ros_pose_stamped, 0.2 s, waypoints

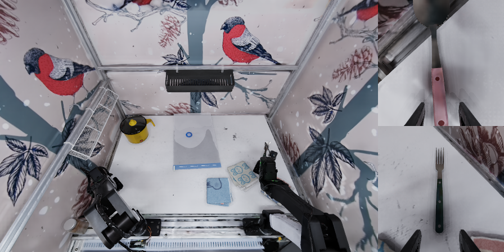R 290 -369 80, 70 -41 -59, -50 -86 1, 42. L 172 480 22, 21 25 -95, 75 -66 0, 41. Camera -98 64 897, 64 0 -77, -1 -100 0
right_pose: {position: {x: 0.2901, y: -0.3688, z: 0.0796}, orientation: {x: 0.861, y: -0.229, z: 0.438, w: 0.123}}
right_gripper: {position: 0.0417}
left_pose: {position: {x: 0.1721, y: 0.4795, z: 0.0223}, orientation: {x: -0.899, y: -0.406, z: -0.150, w: 0.069}}
left_gripper: {position: 0.0411}

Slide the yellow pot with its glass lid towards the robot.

right_pose: {position: {x: 0.2895, y: -0.3690, z: 0.0792}, orientation: {x: 0.864, y: -0.229, z: 0.431, w: 0.123}}
right_gripper: {position: 0.0423}
left_pose: {position: {x: 0.1821, y: 0.4695, z: 0.0623}, orientation: {x: -0.900, y: -0.402, z: -0.155, w: 0.069}}
left_gripper: {position: 0.0414}
